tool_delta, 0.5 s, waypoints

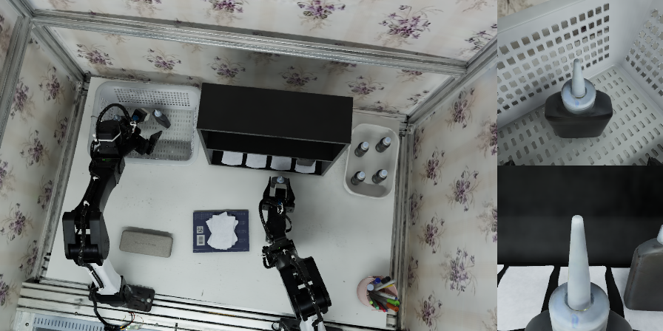R 111 1391 269, 11 14 98, 99 -2 -10, 53. L -308 1385 448, 47 57 67, 82 -1 -57, 78. Camera 1481, 1 97 23, 100 -1 0

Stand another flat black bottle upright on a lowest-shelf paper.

R505500501499502502496 L500500500500500500501
